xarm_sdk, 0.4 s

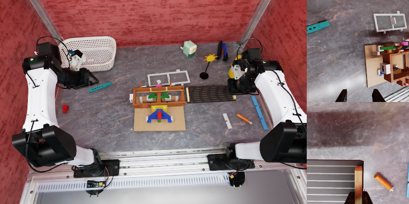R 275 -334 163, 26 -7 -96, -3 -100 7, 8. L 308 283 243, 36 -45 -81, -13 -89 44, 31. Camera -133 34 831, 49 0 -87, -5 -100 -2
right.set_servo_cartesian([274.6, -334.5, 162.7, 176.1, -15.4, -1.0])
right.set_gripper_position(74)
left.set_servo_cartesian([307.6, 282.6, 243.4, 151.8, -22.3, 3.3])
left.set_gripper_position(300)

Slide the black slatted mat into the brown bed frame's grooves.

right.set_servo_cartesian([264.6, -333.6, 162.9, 176.3, -14.6, -1.5])
right.set_gripper_position(0)
left.set_servo_cartesian([307.5, 282.3, 243.6, 151.8, -22.3, 3.3])
left.set_gripper_position(307)
